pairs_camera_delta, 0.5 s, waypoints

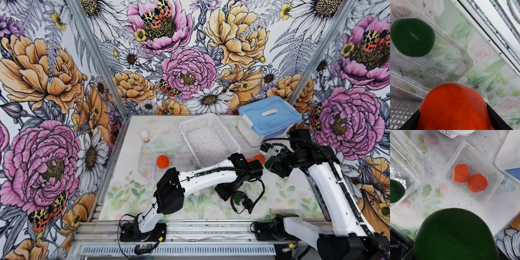R 358 156 741, -11 32 94, 62 -71 32, 63. L 138 275 743, -7 61 79, -74 49 -45, 65. Camera 891, 0 -64 -77

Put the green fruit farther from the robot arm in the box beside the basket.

R: position x=+10 y=-18 z=+3 rotation rx=+5.4 ry=-4.5 rz=-0.5 grip=-5 | L: position x=+22 y=+11 z=+18 rotation rx=-0.2 ry=-0.6 rz=-0.1 grip=-5
